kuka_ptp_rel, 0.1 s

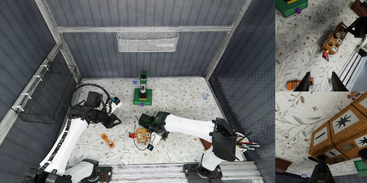R joints 59 97 71 -65 20 -85, 197 -82 99, 27 -19 -94, 58 82 0, 13. L joints -13 66 65 -65 31 22, 222 165 216, 21 -58 -79, -70 -65 29, 35. Camera -122 54 880, 63 -1 -77, -2 -100 -1

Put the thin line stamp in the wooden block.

R: PTP_REL {A1 0.08, A2 0.00, A3 -0.28, A4 0.30, A5 -0.03, A6 -0.04}
R: GRIP(0.0)
L: GRIP(35.5)
